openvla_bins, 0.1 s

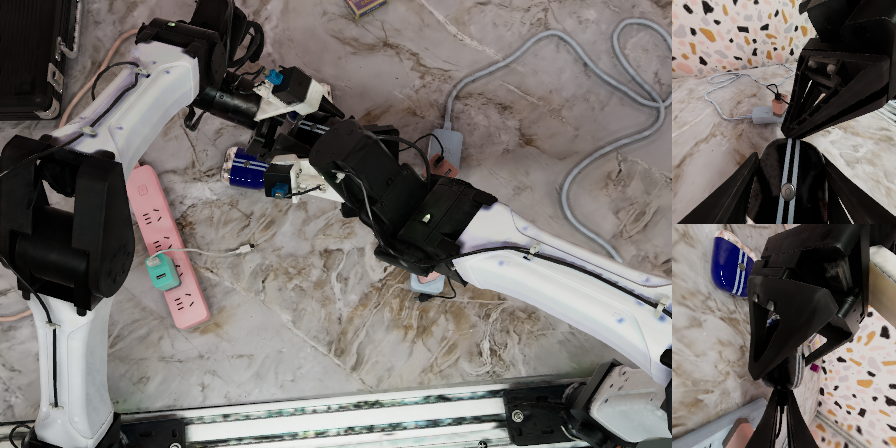R 17 -98 730, -23 -50 84, -2 -86 -52, 9. L -12 -111 754, 91 34 25, -28 93 -24, 59. Camera 813, 1 -24 -97

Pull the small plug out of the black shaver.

128 128 128 128 128 128 0 128 128 128 128 128 128 50
